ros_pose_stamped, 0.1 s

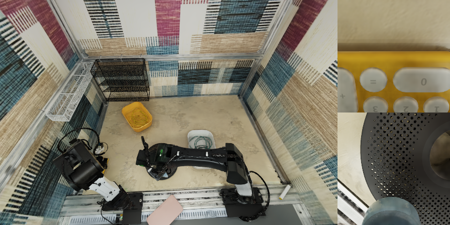R 113 113 130, 14 12 -98, 74 -68 2, 44. L 185 485 20, -1 0 -100, -14 -99 1, 92. Camera -117 59 869, 63 -1 -78, -4 -100 -2
right_pose: {position: {x: 0.1129, y: 0.1129, z: 0.1304}, orientation: {x: -0.911, y: -0.401, z: -0.092, w: 0.028}}
right_gripper: {position: 0.0436}
left_pose: {position: {x: 0.1851, y: 0.4851, z: 0.0204}, orientation: {x: 0.998, y: -0.070, z: -0.005, w: 0.002}}
left_gripper: {position: 0.0917}

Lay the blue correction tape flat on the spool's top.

right_pose: {position: {x: 0.1423, y: 0.1446, z: 0.1051}, orientation: {x: -0.900, y: -0.423, z: -0.091, w: 0.046}}
right_gripper: {position: 0.0329}
left_pose: {position: {x: 0.1868, y: 0.4847, z: 0.0209}, orientation: {x: 0.998, y: -0.068, z: -0.004, w: 0.001}}
left_gripper: {position: 0.0922}
